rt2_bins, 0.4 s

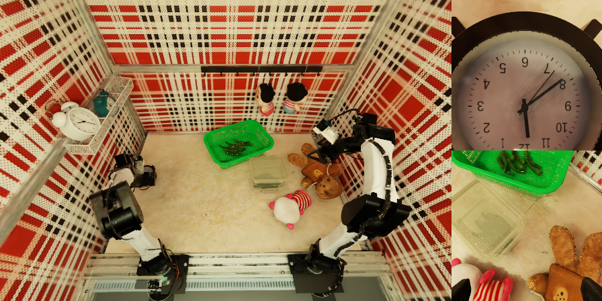R 372 -327 293, 46 48 -75, 71 -70 -1, 94. L 357 461 59, 41 3 -91, 13 -99 3, 91. Camera -118 59 880, 64 -1 -77, -1 -100 1

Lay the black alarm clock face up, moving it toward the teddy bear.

0 128 128 128 128 128 128 0 123 104 129 128 127 113 39
